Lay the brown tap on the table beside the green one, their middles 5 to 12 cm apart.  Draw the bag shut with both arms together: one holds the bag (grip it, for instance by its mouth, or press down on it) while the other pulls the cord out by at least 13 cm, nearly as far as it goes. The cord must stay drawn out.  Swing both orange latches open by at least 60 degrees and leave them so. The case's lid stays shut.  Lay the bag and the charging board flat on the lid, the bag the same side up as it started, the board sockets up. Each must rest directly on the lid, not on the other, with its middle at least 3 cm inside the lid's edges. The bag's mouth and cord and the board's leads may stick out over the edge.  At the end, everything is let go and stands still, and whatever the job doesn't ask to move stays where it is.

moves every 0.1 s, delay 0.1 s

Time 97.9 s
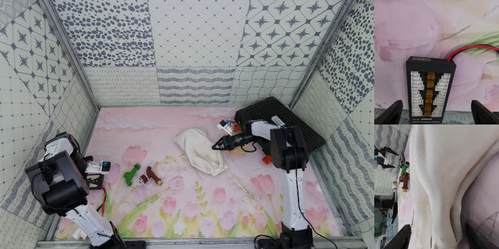C549 R532710393411544490534581548070 L395709352502600494515494401086

R491502496501500497500 L497513509504500501500
R494502496501500496500 L497510509504500501500
R495502496501499496500 L498510507503500501500
R494502496502499496500 L498510506
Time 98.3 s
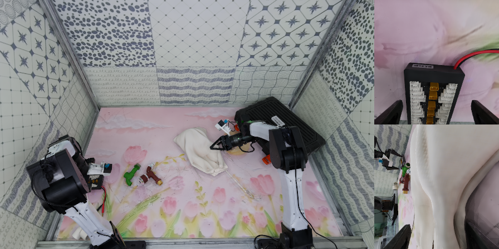C549 R531710393411544490534581547070 L395714353502600496515495401086

R494502496502499496500 L498509505
R494502496502499496500 L498508505
R495502495501499496500 L498508505
R497502495501499497500 L498506505
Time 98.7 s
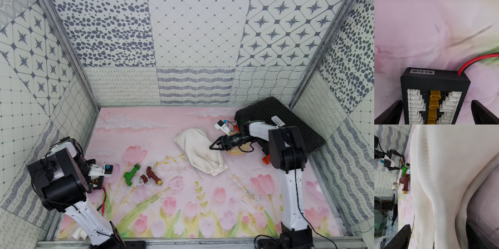C549 R530710393411544490535581548070 L394717353502600496515496401086

R497502496501499497500 L498503505
R497502496501499497500 L498501505
R498502497 L498500504
R499501497 L499500504
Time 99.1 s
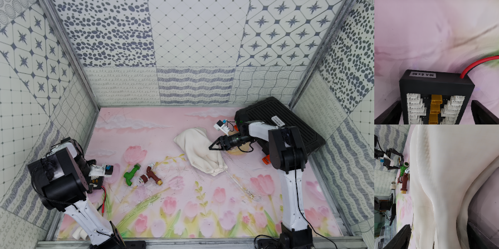C549 R529710392412546490536579549070 L394718353502600496515496401086

R500501498 L499500504
L499500503
L499500502
hold
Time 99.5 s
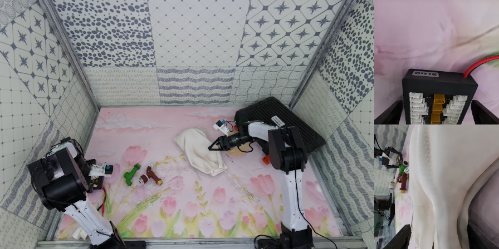C549 R529710392412547490536579550070 L394718354501600497515497401086

hold
hold
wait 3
R500501499499500500460 L500500500500500500460
R500501499499500500460 L500500500500500500460
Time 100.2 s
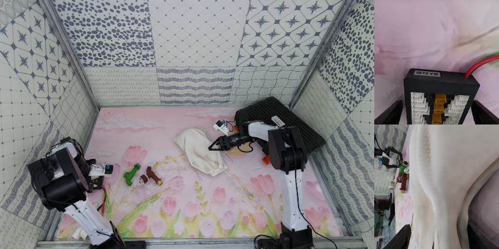C549 R529711392412547490537579549061 L394718354501600498516497401078

R499497501500500502460 L500500500500500500460
R499494506502500503467 L500500500500500500460
R499494506502500503468 L500500500500500500460
R499494505502500503468
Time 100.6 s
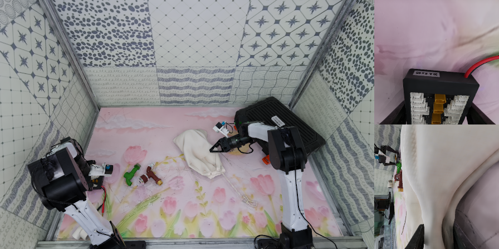C549 R529712390413549489539579547033 L394718354501600498515497401070

R498494505502500503490
R498494505502500503490
R498494505502500503490
R499495504502500503490
R499489503502500503490 L500491500
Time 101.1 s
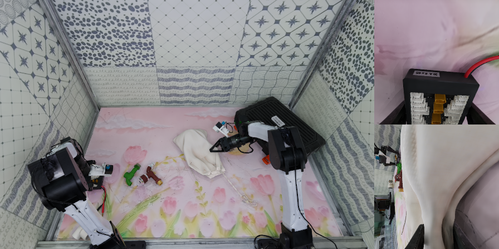C549 R529711391413549489539579547033 L394718354501600498515497401070

R499482503502500503490 L500483500
R502467504502501503490 L500465500
R505452504502502503490 L500447501
R518442508502509503490 L510437502502502501490
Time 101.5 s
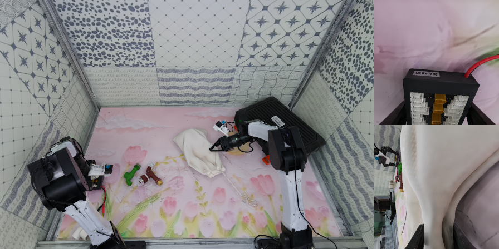C549 R529710391414549488539580546033 L394715354502600496515495401070

R530435513504516503490 L522434500502504502490
R536439515505520503490 L538452496500506501490
R536450515504520502490 L546470495499506500490
R531462514503517501490 L547484494499506500490
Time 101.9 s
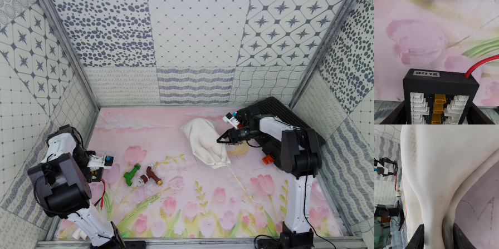C549 R538695394412548502545580540033 L400701356501600498509498400070

R518476510503511501490 L532490492
R519479509503511500490 L531491493500502501490
R524478510504513499490 L533490497501502501490
R531473512505516499490 L540490497502504502490
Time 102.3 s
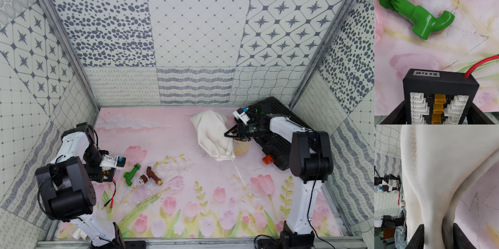C549 R545690397412547512548582531033 L413700355502600495502495400070

R527473513507513498490 L531490498502503502490
R528475515508514497490 L529490497503502502490
R529479516508514497490 L530490498503501502490
R533481515507516497490 L538491498503503502490
